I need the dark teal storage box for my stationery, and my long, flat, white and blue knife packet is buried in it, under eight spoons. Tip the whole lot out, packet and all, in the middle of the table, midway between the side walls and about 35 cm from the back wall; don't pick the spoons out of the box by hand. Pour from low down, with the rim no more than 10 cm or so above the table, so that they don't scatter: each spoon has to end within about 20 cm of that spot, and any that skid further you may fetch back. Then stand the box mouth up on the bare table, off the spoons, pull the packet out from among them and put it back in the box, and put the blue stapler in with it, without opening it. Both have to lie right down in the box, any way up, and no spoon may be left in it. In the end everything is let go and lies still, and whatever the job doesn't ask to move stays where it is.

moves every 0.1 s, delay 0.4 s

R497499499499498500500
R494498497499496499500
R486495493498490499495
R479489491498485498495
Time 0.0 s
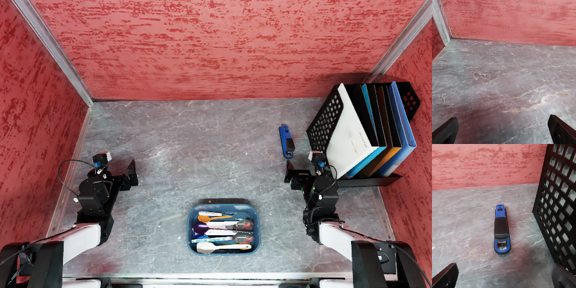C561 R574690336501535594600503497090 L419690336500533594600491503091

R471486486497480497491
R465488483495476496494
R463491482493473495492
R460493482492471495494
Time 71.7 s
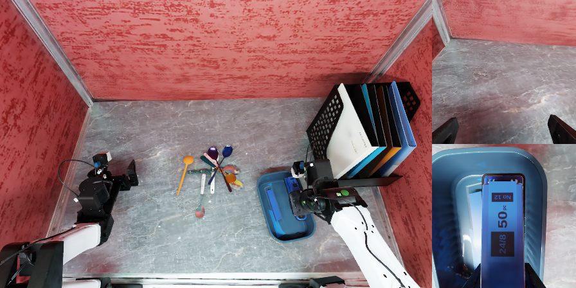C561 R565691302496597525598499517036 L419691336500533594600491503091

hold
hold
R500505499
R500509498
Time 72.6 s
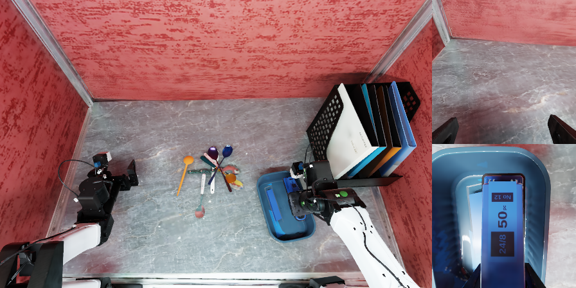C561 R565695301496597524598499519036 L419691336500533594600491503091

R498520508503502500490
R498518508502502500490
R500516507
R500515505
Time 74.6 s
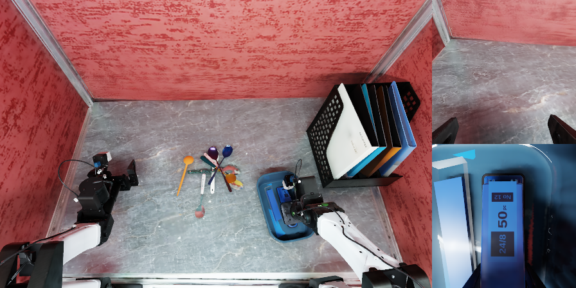C561 R564714301495597526598500519036 L419691336500533594600491503091

R501500500500500500514
R501500500500500500511
R501500499500500500509
R501501498
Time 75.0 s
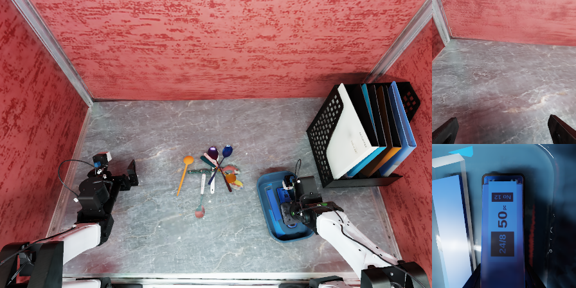C561 R564714300495597525598500518036 L419691336500533594600491503091

R501501497
R500501497
R501497497
R501493497
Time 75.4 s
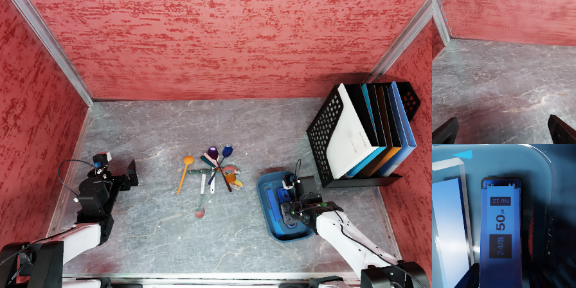C561 R564714301496596526598500518046 L419691336500533594600491503091

R501480497
R500467499
R500451502
R500443501
R501444496
R502447491496499499500
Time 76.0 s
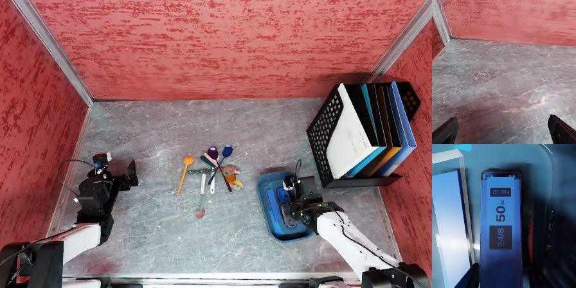C561 R564709301496597526598500518046 L419691336500533594600491503091

R503461488495499499500
R503472488495499499500
R502485488496499499500
R502491491497499499500
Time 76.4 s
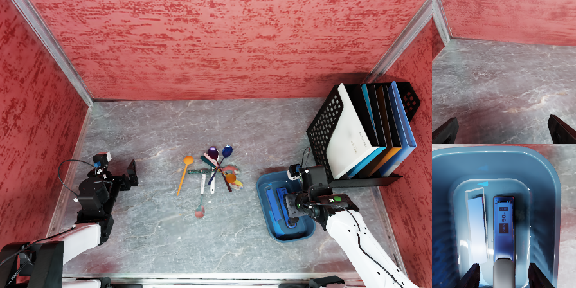C561 R563691304495595529598500518046 L419691336500533594600491503091

R502493495
R501492499
R501491500
R501491501
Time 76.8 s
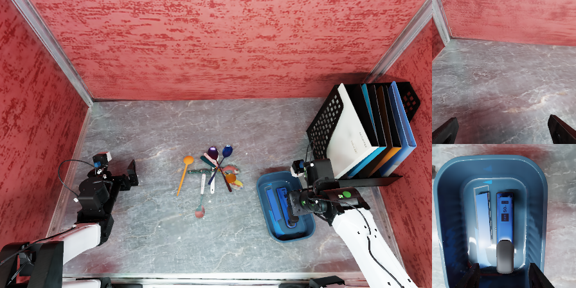C561 R563688301495597525598500518046 L419691336500533594600491503091

R500492502
R501496501
hold
hold
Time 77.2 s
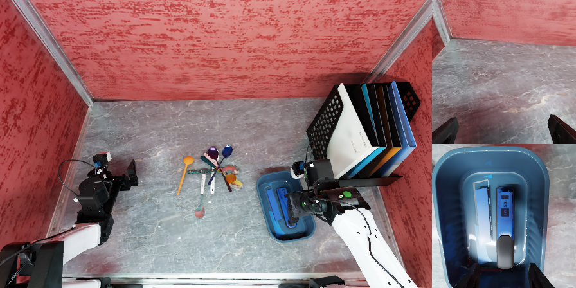C561 R563687300496597524598500519046 L419691336500533594600491503091

hold
hold
hold
hold
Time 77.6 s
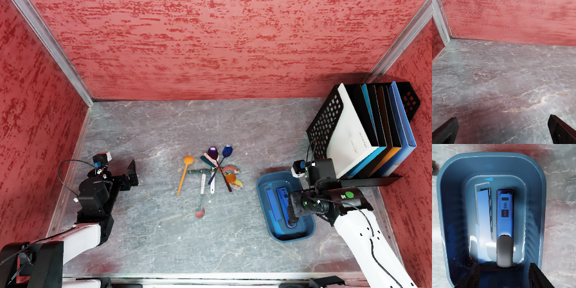C561 R564686301496597525598499519046 L419691336500533594600491503091

hold
hold
hold
hold
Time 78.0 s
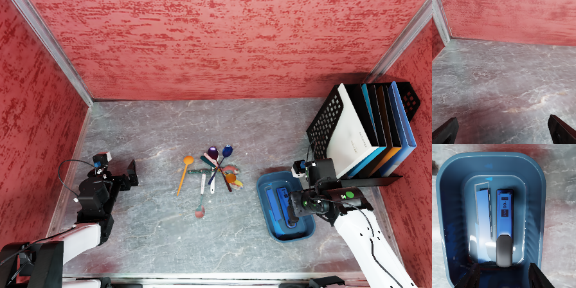C561 R564686301496597525598499519046 L419691336500533594600491503091

hold
hold
hold
hold
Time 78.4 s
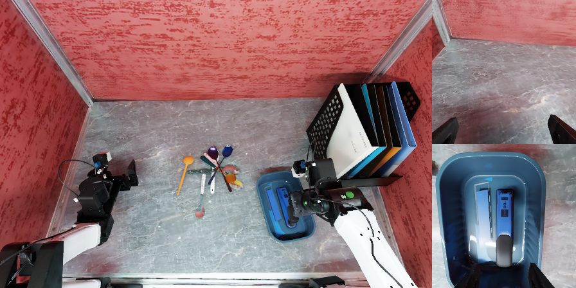C561 R564686301496597525598499519046 L419691336500533594600491503091

hold
hold
hold
hold
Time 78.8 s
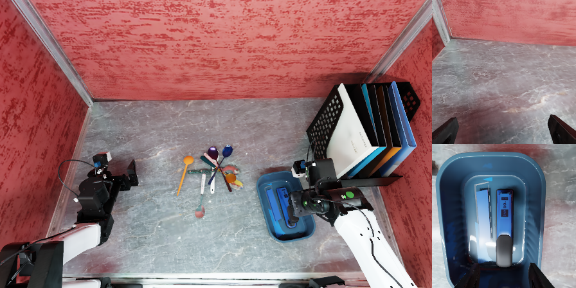C561 R564686301496597525598499519046 L419691336500533594600491503091

done
